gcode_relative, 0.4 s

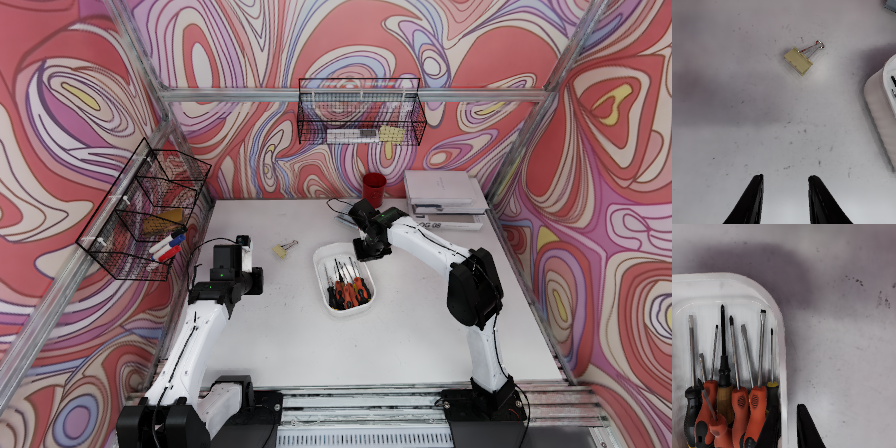R 395 -34 109, 26 8 -96, 21 -98 -3, 12. L 296 295 164, 63 -1 -78, -2 -100 1, 30. Camera -129 68 898, 64 -1 -77, -1 -100 0

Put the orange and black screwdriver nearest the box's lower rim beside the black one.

T1 G91 G1 X1.2 Y15.8 Z-1.8 A0.1 B0.5 C0.0 S11.6
T2 G91 G1 X-0.2 Y0.0 Z0.0 A0.0 B0.1 C0.1 S30.2
